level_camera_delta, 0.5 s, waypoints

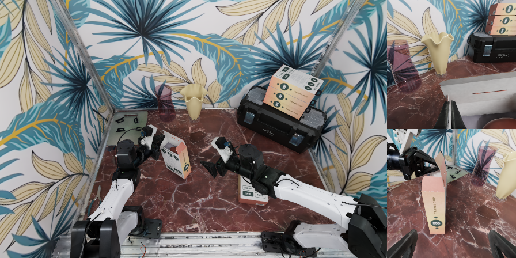R 62 658 380, -76 33 56, 60 1 80, 89. L -139 669 472, 58 14 80, 81 1 -59, 2. Camera 883, 0 79 61, 100 0 0

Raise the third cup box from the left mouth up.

R449482539485499491501 L500503500499499499498
